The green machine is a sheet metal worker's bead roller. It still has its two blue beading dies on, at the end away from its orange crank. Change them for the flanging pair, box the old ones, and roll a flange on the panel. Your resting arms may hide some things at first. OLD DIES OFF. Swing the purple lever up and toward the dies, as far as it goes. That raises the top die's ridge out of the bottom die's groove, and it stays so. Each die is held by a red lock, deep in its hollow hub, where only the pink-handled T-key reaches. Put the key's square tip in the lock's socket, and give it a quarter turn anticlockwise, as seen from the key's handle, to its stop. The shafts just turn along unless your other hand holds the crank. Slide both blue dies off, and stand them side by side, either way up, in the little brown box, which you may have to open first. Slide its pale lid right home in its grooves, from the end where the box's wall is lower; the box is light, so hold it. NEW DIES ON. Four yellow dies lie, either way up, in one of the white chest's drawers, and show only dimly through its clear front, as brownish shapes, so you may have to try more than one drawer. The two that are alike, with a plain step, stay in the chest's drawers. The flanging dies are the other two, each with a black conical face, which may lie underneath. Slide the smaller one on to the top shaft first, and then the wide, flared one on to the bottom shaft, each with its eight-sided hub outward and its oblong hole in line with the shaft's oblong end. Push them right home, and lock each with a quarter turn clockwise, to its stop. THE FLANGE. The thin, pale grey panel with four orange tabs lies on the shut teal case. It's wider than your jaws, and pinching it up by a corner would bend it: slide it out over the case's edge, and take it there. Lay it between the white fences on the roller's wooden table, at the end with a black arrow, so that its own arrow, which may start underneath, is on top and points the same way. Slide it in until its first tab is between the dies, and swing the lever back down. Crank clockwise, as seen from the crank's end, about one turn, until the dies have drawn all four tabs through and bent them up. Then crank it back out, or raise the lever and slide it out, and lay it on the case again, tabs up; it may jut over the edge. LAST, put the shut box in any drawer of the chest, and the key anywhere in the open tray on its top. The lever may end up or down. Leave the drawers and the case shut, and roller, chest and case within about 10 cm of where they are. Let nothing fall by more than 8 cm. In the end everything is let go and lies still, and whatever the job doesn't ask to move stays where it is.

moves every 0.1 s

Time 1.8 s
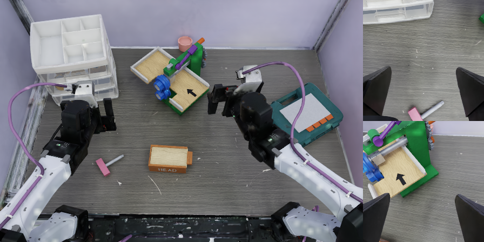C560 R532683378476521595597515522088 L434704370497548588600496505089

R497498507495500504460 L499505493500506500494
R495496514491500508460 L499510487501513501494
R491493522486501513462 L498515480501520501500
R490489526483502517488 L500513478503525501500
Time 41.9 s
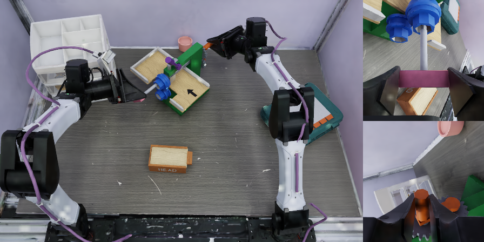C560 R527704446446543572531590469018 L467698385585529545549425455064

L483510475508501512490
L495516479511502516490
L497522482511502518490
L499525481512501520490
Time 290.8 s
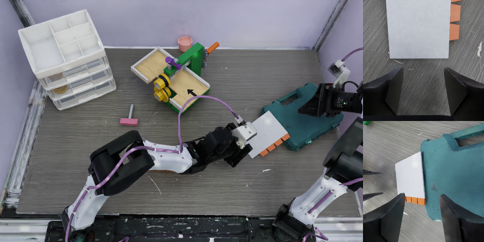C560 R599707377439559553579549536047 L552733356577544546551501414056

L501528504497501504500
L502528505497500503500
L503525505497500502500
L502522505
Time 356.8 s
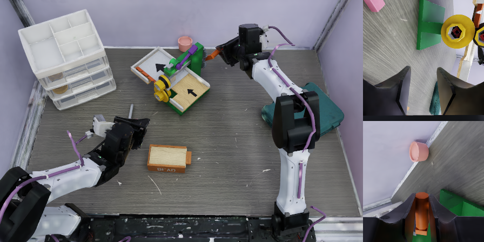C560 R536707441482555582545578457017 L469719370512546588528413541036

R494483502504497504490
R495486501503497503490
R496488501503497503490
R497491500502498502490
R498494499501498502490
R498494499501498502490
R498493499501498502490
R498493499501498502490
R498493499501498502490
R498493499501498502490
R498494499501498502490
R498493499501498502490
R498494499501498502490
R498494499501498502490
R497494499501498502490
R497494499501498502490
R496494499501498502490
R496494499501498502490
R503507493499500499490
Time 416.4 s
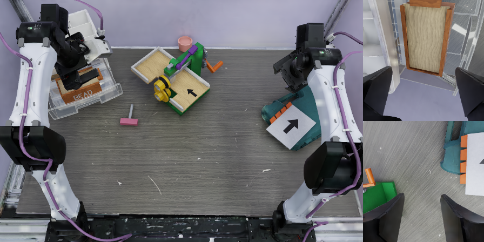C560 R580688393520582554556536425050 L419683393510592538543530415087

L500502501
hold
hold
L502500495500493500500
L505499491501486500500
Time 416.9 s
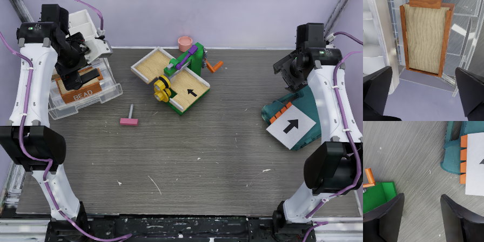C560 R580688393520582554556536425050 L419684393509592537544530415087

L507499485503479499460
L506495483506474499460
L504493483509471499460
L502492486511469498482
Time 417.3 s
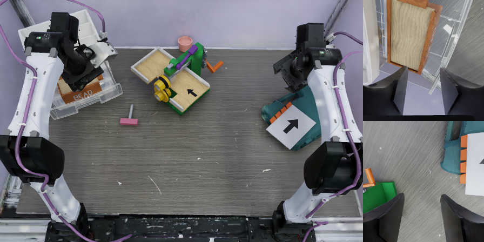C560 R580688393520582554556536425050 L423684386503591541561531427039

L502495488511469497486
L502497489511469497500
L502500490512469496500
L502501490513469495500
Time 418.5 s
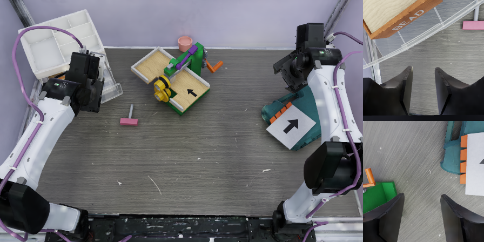C560 R580688393520582554556536425050 L430692372481577561597526498030

L497508503519472491500
L497508505520473490500
L492508515520473490500
L488510522520474489500
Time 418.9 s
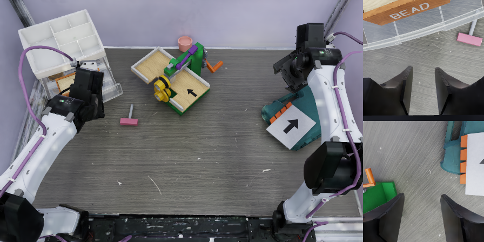C560 R580688393520582554556536425050 L430697371474570566596515522030

L485509530520476490500
L483509532520477490500
L478503537517482495500
L476498541515487499500
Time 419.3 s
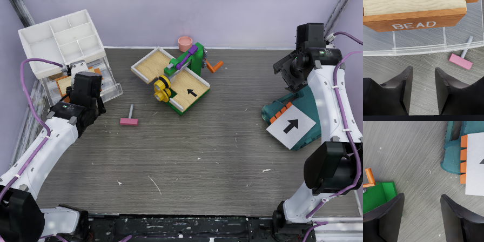C560 R580688393520582554556536425050 L428700377470563572592501538030

L475496545513491502500
L475496544511494504500
L474495544511496506500
L475493545511497506500
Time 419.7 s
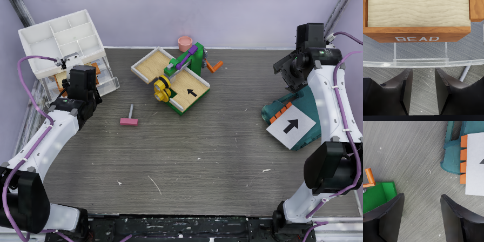C560 R580688393520582554556536425050 L422702387465557575590498543030

L476491546511498507500
L476489546511499506500
L477486546511499506500
L479484543512499505500
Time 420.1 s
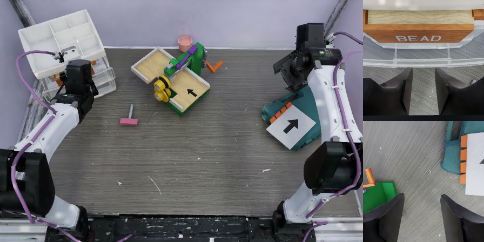C560 R580688393520582554556536425050 L417703397463551577590499543030

L481484538511499505500
L485484529509499504500
L487485526508499504500
L487485524507499503500
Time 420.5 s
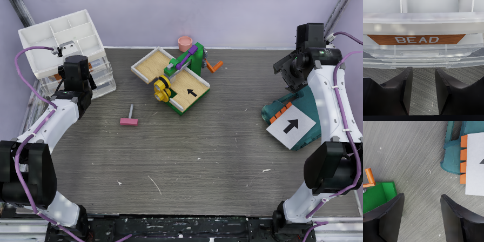C560 R580688393520582554556536425050 L415702403463547580590499543030

L486487523506498503500
L486489520505498503500
L486490519505498503500
L487490519504498503500
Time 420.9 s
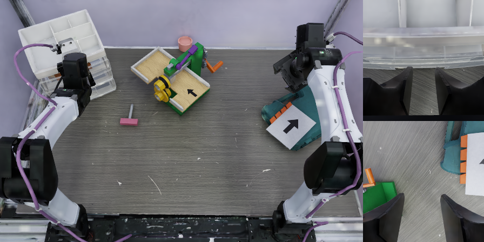C560 R580688393520582554556536425050 L414702405463545581591499542030

L486490520504498503500
L486490520504498503500
L487491517504498503500
L488492514504498502500
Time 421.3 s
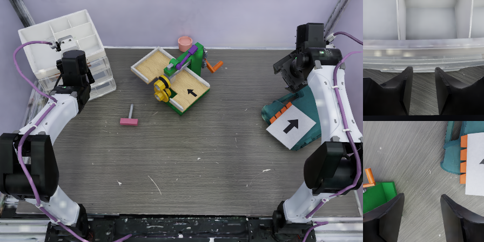C560 R580688393520582554556536425050 L413701408463544581591499542030

L489492512504498502500
L489492512504498502500
L490492511503498502500
L490493511503497502500
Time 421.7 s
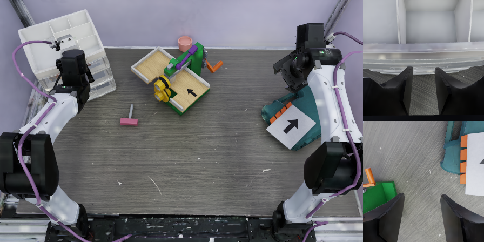C560 R580688393520582554556536425050 L413701409462544582591499542030

L490493509503498502500
L493494506502498502500
L495496502
L496496502
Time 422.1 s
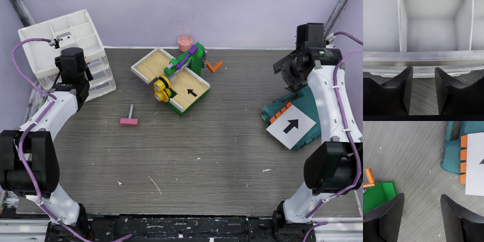C560 R580688393520582554556536425050 L412700410462543582590499543030

L496496502
L497496501
L497496501
L498497501
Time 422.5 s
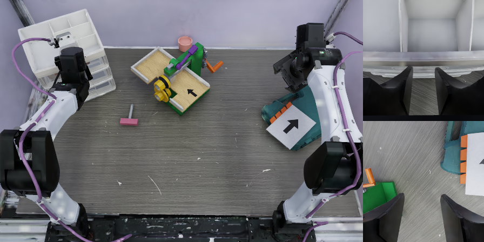C560 R580688393520582554556536425050 L411700411461542582590500543030

L498497501
L498498500
L499498500
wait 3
L506500487
L513500474
L522507466499503499500
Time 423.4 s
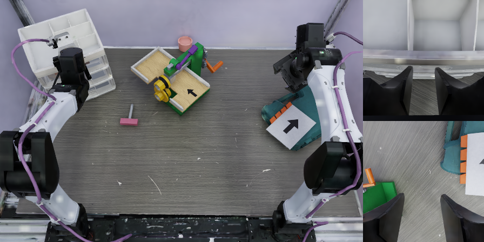C560 R580688393520582554556536425050 L410699409458540582589500546030

L533514460496507498500
L544525467493513497500
L549537472489516497500
L550545475486518497500
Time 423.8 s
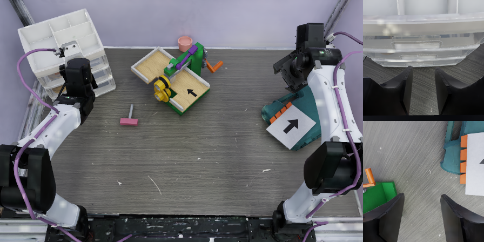C560 R580688393520582554556536425050 L418700402463540584592500540030

L551547475485520497500
L552546475485522497508
L553547474485523497508
L553547473485523497506
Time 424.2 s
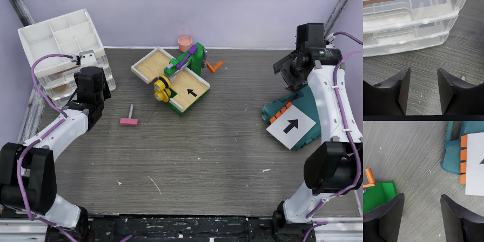C560 R580688393520582554556536425050 L429708399476546585596501526037

L553548472485523498500
L553549471484523498500
L552551471483523498500
L540545473485519499500
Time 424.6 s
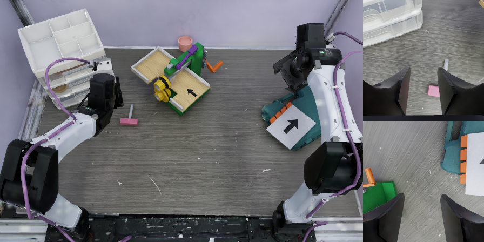C560 R580688393520582554556536425050 L441715396491552585599500511037

L535546474485517499500
L531545475486516500500
L531545476487515500500
L527541476488514500500
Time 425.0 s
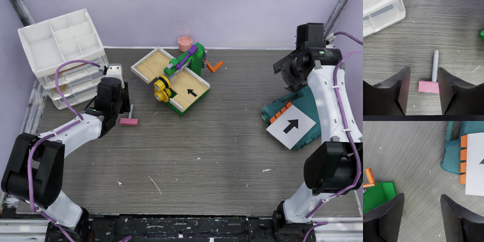C560 R580688393520582554556536425050 L447721395498556583600500503037

L521538478489511500500
L516535482490509500500
L514536483491508500500
L514536482490508500500
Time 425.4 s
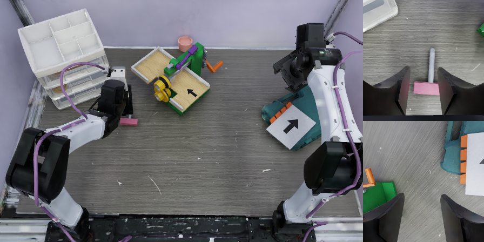C560 R580688393520582554556536425050 L449725396500557582600500500037

L513534481491508500500
L513532481491508500500
L512532481491508500500
L512532481490508500500
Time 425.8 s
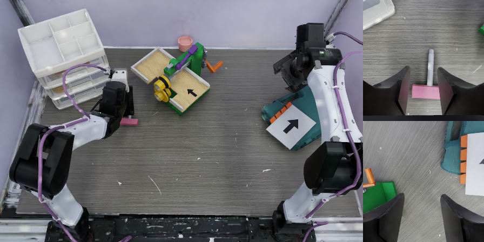C560 R580688393520582554556536425050 L449728397500557582600500500037

L511530479490508500500
L511527478490507501500
L511525478491507501500
L511524477491507501500
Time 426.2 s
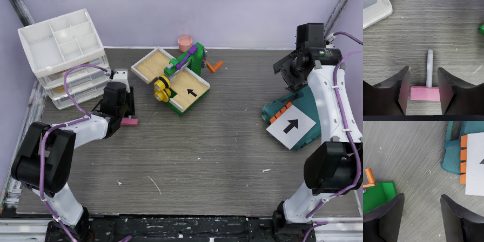C560 R580688393520582554556536425050 L450729397501556583600499499037

L510525478490507500500
L510526477490507501500
L509523479491506501500
L507517483492505501500
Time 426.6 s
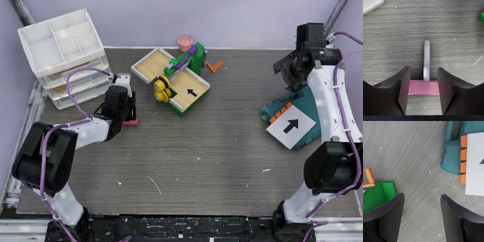C560 R580688393520582554556536425050 L452733393504560580600500495037

L503510489495503500500
L500504495497501500500
L499501498
hold
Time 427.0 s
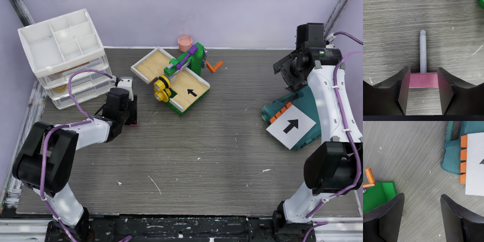C560 R580688393520582554556536425050 L452735391506564577600499493037

L498498502
L499497502
L499497503
L500497502
L499497502
L500497502
L500497502
L500497502
L501506505
L501515507
L502521509
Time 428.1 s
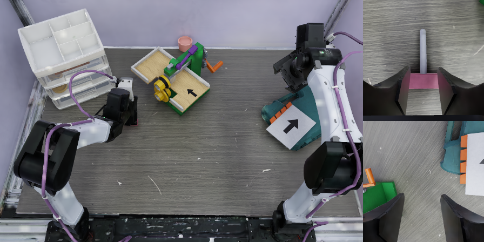C560 R580688393520582554556536425050 L452738391506565576600500493038

L502522510
L501512509
L501504506
L500502504
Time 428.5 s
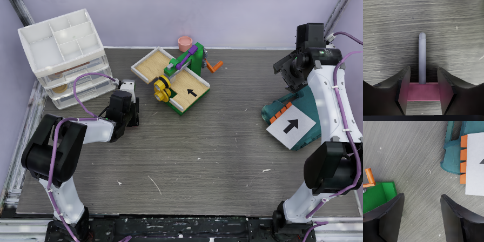C560 R580688393520582554556536425050 L453742393506564576600500493038

L499501503
L499501503501500500487
L499502503501500500487
L499502502501500500490
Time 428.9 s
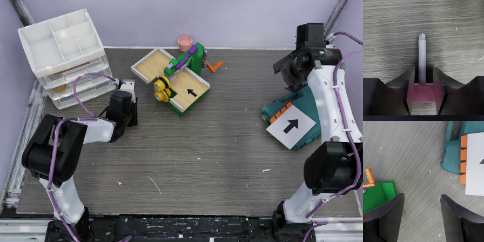C560 R580688393520582554556536425050 L453742393506564577600500492025

L499501502
hold
hold
L499501499500500500475
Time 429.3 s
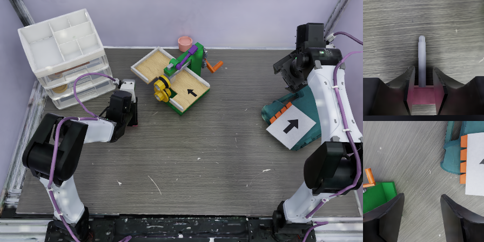C560 R580688393520582554556536425050 L453742394506563577600500492020

L499501499500500500475
L499501499500500500486
L499501498499500500492
L499501498499500500492
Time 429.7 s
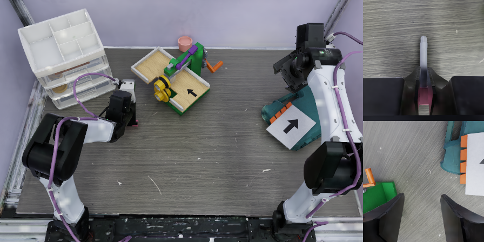C560 R580688393520582554556536425050 L453742394506563578600500492009

L499501498499500500492
L499501498
L500501498
L498484498
L497466499
L486448501500498501492
L477431507502497501492
L468422510505497501492
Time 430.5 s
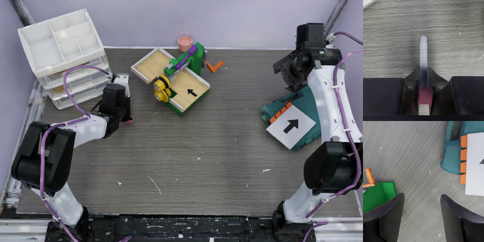C560 R580688393520582554556536425050 L448730394504563577600500495009

L462425505504497502492
L460433495501498503492
L461436489500499504492
L462437482500499504492
